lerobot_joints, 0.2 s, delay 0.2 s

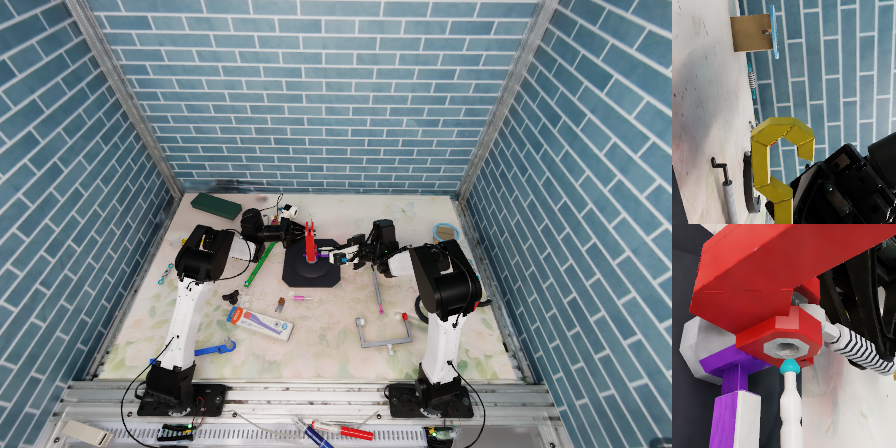R joints 15 112 53 26 -45 -80, 412 -72 86, 39 84 -38, 65 5 76, 7. L joints -14 147 85 64 74 -87, 479 20 86, 5 -100 1, -8 1 100, 12. Camera -151 -63 861, 65 -1 -76, 0 -100 1
{"right_j1.pos": 14.8, "right_j2.pos": 111.5, "right_j3.pos": 53.0, "right_j4.pos": 25.8, "right_j5.pos": -45.0, "right_j6.pos": -80.3, "right_grip.pos": 7, "left_j1.pos": -13.6, "left_j2.pos": 146.9, "left_j3.pos": 85.5, "left_j4.pos": 63.6, "left_j5.pos": 73.6, "left_j6.pos": -87.2, "left_grip.pos": 13}

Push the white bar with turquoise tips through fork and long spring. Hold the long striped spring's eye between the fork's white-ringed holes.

{"right_j1.pos": 15.9, "right_j2.pos": 111.4, "right_j3.pos": 50.3, "right_j4.pos": 30.7, "right_j5.pos": -42.5, "right_j6.pos": -77.2, "right_grip.pos": 0, "left_j1.pos": -14.0, "left_j2.pos": 146.3, "left_j3.pos": 83.5, "left_j4.pos": 64.7, "left_j5.pos": 73.9, "left_j6.pos": -87.1, "left_grip.pos": 0}
